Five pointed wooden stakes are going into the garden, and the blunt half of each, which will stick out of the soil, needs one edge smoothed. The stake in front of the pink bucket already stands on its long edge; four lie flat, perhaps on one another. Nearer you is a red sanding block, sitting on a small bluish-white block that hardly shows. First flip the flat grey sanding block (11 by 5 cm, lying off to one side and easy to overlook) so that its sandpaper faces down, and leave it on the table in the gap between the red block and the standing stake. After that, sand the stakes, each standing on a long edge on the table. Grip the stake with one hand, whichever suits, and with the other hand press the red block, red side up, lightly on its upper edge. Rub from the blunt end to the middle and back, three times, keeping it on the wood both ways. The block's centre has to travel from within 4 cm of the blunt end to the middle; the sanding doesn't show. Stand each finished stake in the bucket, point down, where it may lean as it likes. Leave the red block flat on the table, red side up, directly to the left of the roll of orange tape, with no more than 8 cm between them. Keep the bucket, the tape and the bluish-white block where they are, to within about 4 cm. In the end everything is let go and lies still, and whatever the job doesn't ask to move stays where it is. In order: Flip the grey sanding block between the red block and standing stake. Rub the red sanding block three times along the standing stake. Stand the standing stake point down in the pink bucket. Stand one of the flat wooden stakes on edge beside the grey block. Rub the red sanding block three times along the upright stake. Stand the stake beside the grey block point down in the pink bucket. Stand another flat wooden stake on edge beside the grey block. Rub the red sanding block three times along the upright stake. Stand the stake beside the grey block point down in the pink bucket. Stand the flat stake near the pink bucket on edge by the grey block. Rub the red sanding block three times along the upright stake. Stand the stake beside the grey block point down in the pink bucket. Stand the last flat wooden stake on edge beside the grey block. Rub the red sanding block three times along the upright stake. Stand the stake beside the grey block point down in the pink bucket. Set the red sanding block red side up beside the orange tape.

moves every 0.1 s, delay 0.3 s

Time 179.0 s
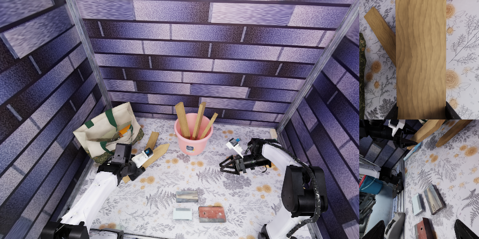C545 R548677349405531495520573565077 L455691359524581554561530427048

R494492508502499501495 L536482497516526505490
R494493508502499501495 L542483500517525505490
R495494509502499501495 L547485502516524505490
R495495509 L549486504516522504490
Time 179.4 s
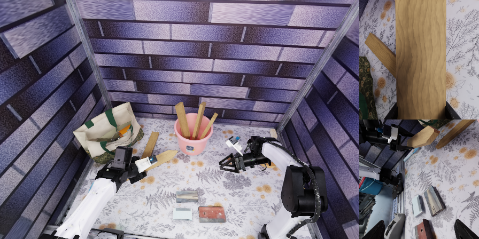C545 R547675350405531495520573566076 L461688356532577556540542419048

R495497508 L539488506514517504490
R495499508 L538488509513515504490
R495500509 L540486510514515503490
R495500509 L541483510514515502490
